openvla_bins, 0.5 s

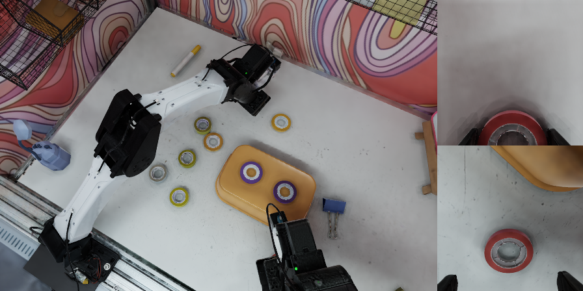R 143 267 635, -1 26 97, 98 -21 6, 81. L 103 -136 835, 36 2 93, 68 68 -28, 53. Camera 742, -1 -37 -93

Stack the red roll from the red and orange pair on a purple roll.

128 128 128 128 128 128 227 123 120 95 124 123 130 118
